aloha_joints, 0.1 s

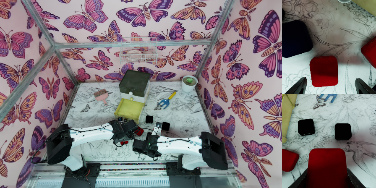R joints 75 77 45 -61 47 94, 168 -149 110, 69 -22 -69, -31 -95 -1, 55. L joints -60 94 59 -48 -14 -71, 181 58 59, 26 0 -97, 19 -98 5, 74. Camera -126 -66 895, 63 1 -78, -1 -100 -2
[-1.056, 1.640, 1.031, -0.841, -0.239, -1.241, 0.80, 1.311, 1.342, 0.791, -1.066, 0.817, 1.649, 0.59]

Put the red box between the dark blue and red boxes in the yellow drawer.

[-1.041, 1.681, 1.022, -0.836, -0.260, -1.268, 0.80, 1.311, 1.342, 0.791, -1.066, 0.817, 1.649, 0.55]
